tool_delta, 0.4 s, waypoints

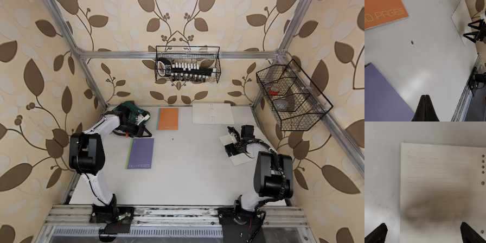R 304 840 486, -5 90 44, 95 -10 30, 92. L -190 749 520, 76 65 5, 60 -66 -45, 0. Camera 884, -1 77 64, 100 1 0

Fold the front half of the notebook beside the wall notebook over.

R486498523497501502501 L500499500500500499500
